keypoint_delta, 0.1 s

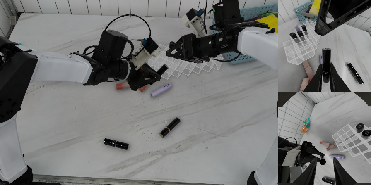R 102 574 541, -77 58 28, 64 66 39, 44. L 44 629 500, 82 53 24, 36 -15 -92, 19. Camera 728, -1 82 57, 100 1 0

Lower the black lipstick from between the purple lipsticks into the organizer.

R498486495494487494495495503 L501481504501487521511481498
